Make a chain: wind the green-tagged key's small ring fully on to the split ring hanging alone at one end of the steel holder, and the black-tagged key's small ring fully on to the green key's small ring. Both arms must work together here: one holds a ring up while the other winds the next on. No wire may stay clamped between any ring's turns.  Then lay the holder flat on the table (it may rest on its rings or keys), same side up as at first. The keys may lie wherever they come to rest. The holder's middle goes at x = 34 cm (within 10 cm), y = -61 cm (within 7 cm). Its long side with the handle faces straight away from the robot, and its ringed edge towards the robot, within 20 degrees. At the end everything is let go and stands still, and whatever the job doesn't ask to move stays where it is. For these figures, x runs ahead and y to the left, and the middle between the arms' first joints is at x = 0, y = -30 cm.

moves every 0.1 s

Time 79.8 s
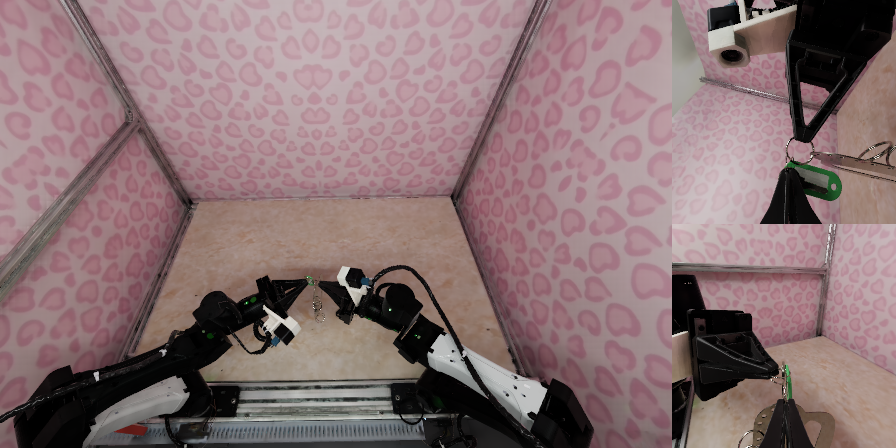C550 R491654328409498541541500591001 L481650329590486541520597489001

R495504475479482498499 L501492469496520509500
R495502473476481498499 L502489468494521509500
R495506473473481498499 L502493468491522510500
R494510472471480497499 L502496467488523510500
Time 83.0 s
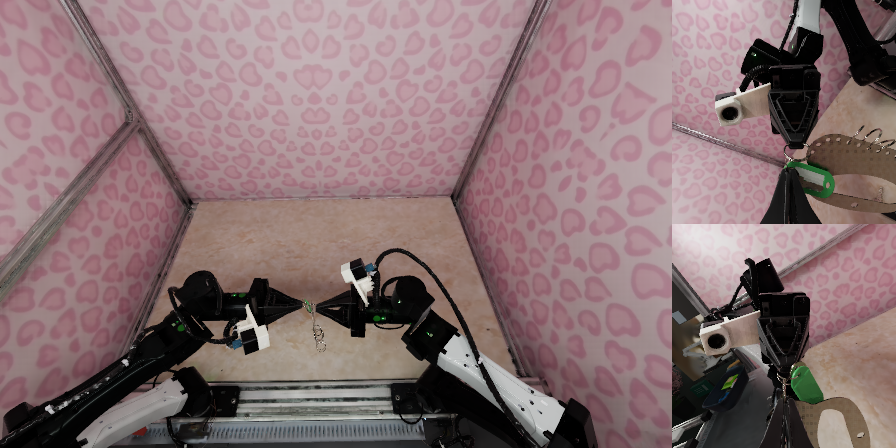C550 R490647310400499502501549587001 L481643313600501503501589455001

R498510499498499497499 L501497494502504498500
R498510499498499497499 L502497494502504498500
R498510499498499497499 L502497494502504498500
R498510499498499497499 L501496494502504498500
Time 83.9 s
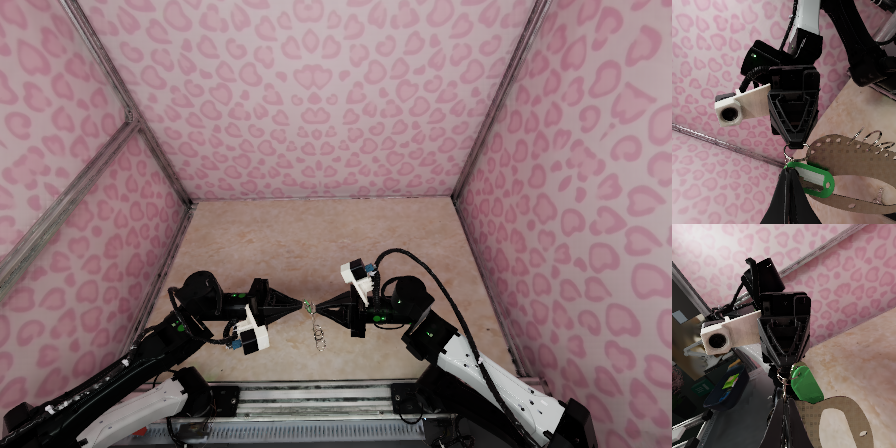C550 R490647309400499501500549587001 L481643312600500502501589455001

R498510500498500497499 L502497495502503498500
R498510500498500497499 L502497495502503498500
R498510500498500497499 L502497495502503498500
R498510500498500497499 L502497495502503498500
R498510500498500497499 L501496495502503498500
R499509501498500497499 L501496495502503498500
R499509502498501497499 L501496496
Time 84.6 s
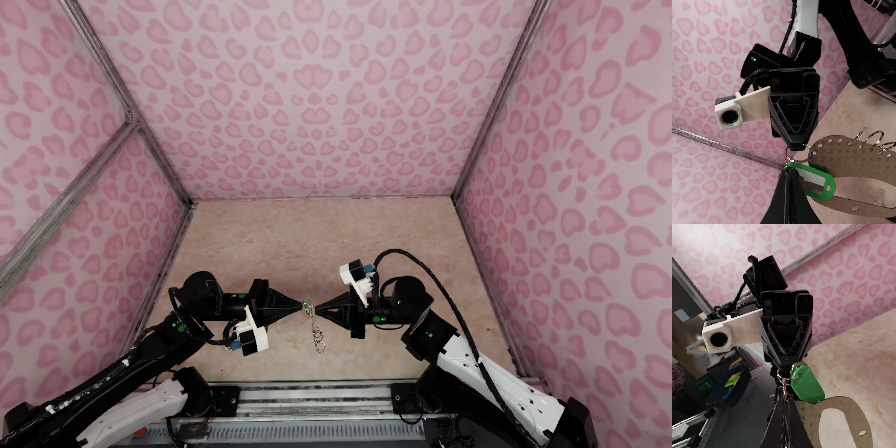C550 R490647309400499500499550587001 L481643312600500501500589455001

R499509503498501497499 L501497497
R499508503498502497499 L501496497
R499508503498502498499 L501495497
R500506504499502498499 L500495499
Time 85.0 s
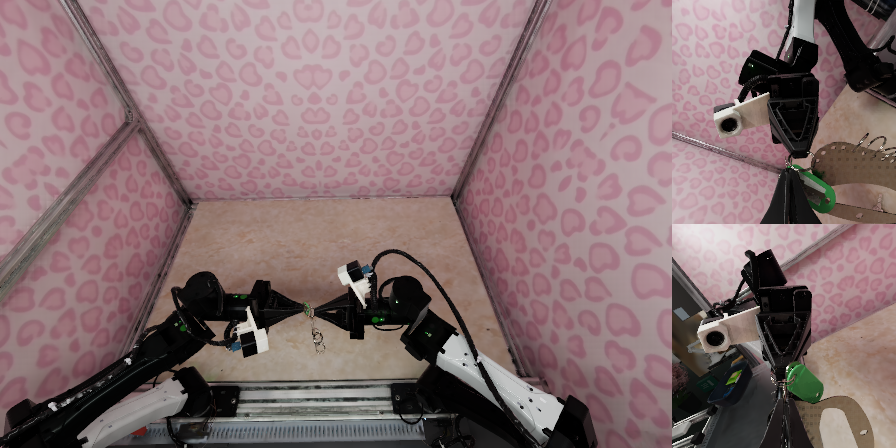C550 R489648308400501499499551586001 L482643311600500498499589455001

R501504504 L499496501
R501503504 L499496502
R501503503 L499496502
R501503503 L499496502
R501503502 L499496502
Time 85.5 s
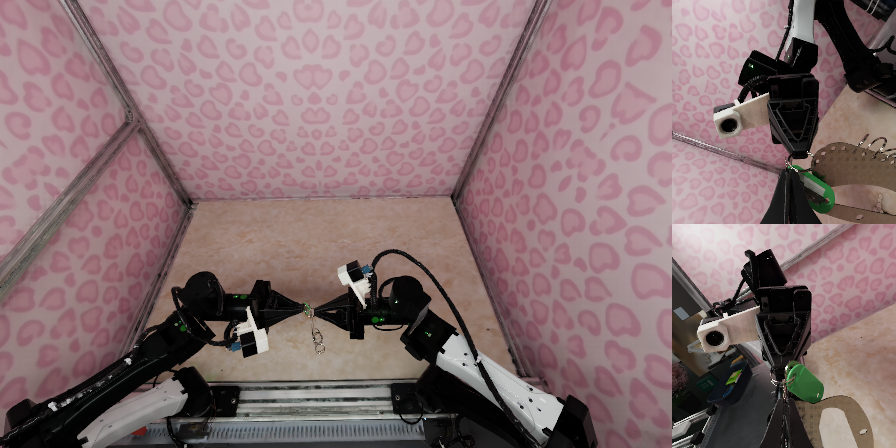C550 R489648308400501499499551586001 L482643311600500498499589455001

R501503502 L499496502
R500503502 L499496501
R500504502 L499496501
R500504502 L500497501
R501503501 L500497501
R500503501 L500497500
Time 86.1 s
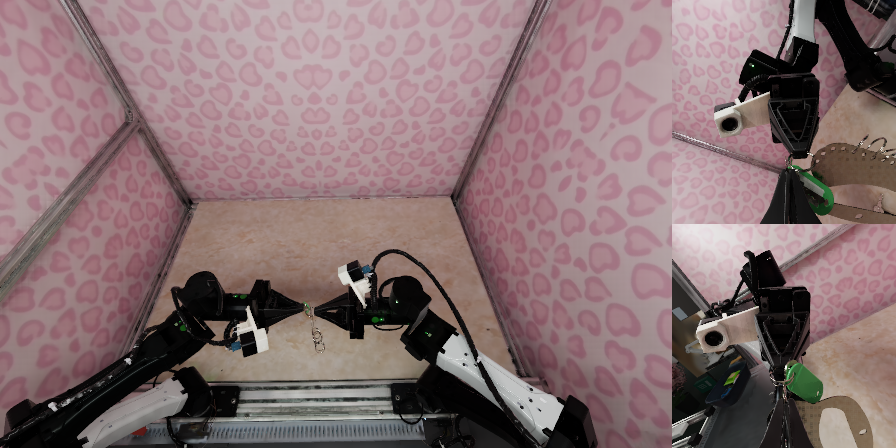C550 R489648309400501500500550586001 L482643311600500498500590456001

R500503501 L500497500
R500503501 L500497500
R500503501 L500497500
R501502499496498500499 L500497498498501499500
R501501498494496502499 L499496495496502498500
R502500494494494503499 L499495492495504497500
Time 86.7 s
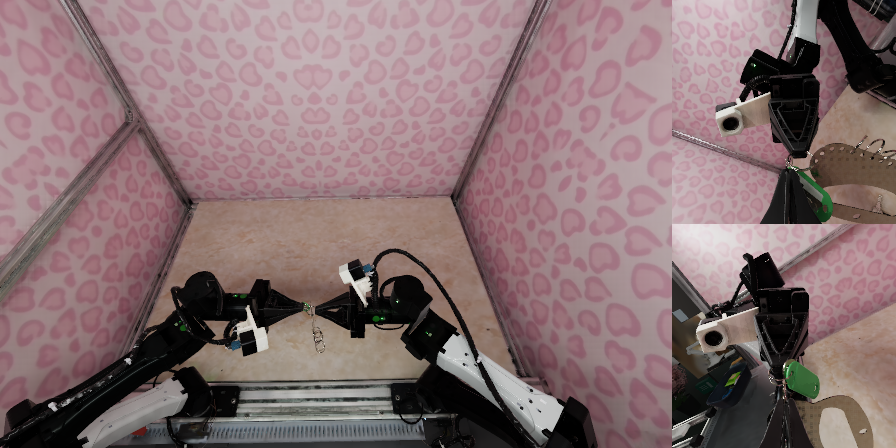C550 R490648309400500500500552586001 L482642311600499499500588453001

R501499490495492503499 L499495490496505497500
R500499483496489505499 L499494483498509495500
R500497479497487506499 L499491478500512494500
R500496478498486506499 L499491476501513493500
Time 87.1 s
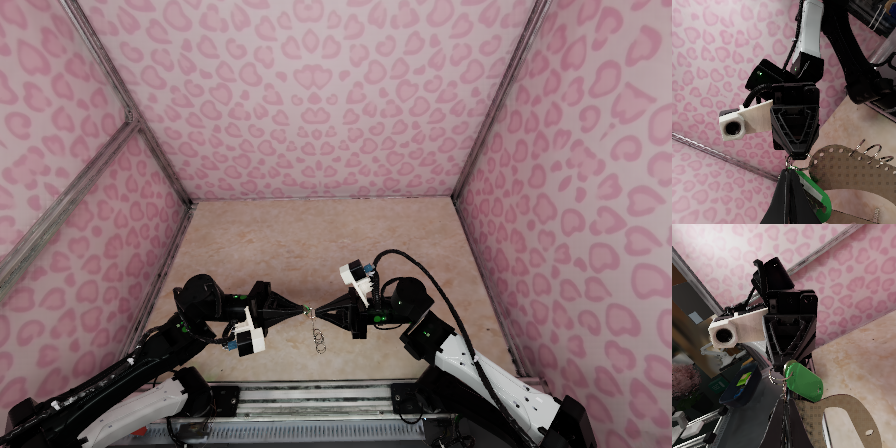C550 R490647307400495494492554584001 L482641309600495494501587450001

R500496481498488505499 L499491479501511495500
R499497482498489504499 L499492480502511495500
R499499483498489503499 L499494481502511496500
R499500483498489503499 L499495481502511496500
